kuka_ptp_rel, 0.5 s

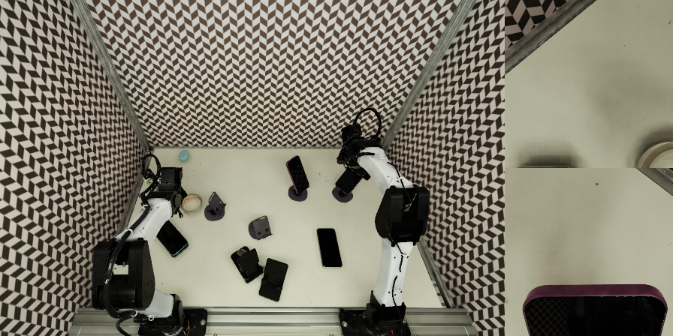R joints 3 123 109 -50 29 46, 514 -351 148, 40 -46 -79, -75 -66 0, 93. L joints 1 86 56 -25 -29 -34, 367 393 136, 48 49 -72, 71 -71 -1, 93. Camera -112 63 905, 63 0 -78, 0 -100 0

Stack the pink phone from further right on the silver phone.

R: PTP_REL {A1 -0.03, A2 0.42, A3 0.48, A4 -0.50, A5 -0.12, A6 0.39}
R: GRIP(90.2)
L: GRIP(93.6)
